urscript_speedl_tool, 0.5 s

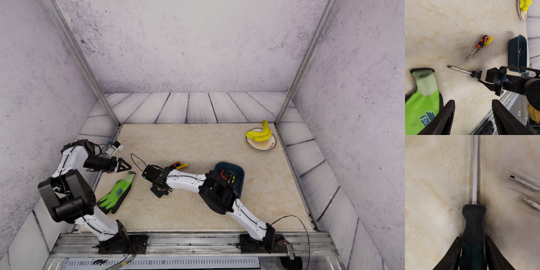R -229 877 385, -29 93 22, 59 -1 81, 32. L -380 732 428, 64 74 22, 77 -59 -25, 51. Camera 889, 0 75 66, 100 1 0

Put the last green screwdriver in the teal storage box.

speedl(in_tool([-0.039, 0.042, -0.112, -0.10, -0.10, 0.37]), a=5) # right
rq_move(255) # right
speedl(in_tool([0.000, 0.000, 0.000, 0.00, 0.00, 0.00]), a=5) # left
rq_move(106) # left
